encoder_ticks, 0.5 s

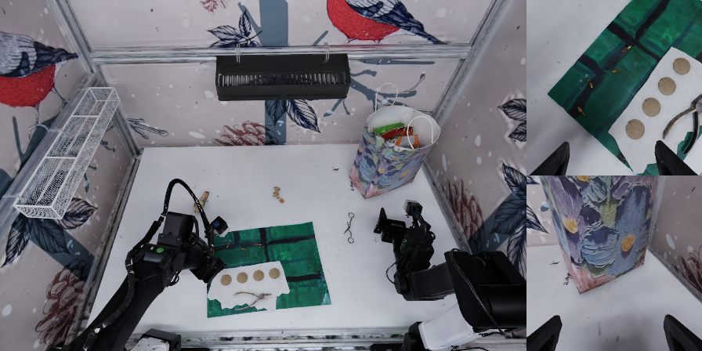R joints -1 89 11 67 13 1, 359 -343 106, 95 -22 -20, -23 -97 0, 93. L joints -11 60 38 -39 18 28, 238 203 106, 39 -38 -84, -70 -71 0, 77. Camera -123 64 886, 64 0 -77, -2 -100 -1
2042,3064,2175,2812,2195,2064,93,1921,2736,2485,1608,2254,2365,77

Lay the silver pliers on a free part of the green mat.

2042,3064,2175,2812,2195,2064,93,1714,2830,2572,1434,2157,2412,75
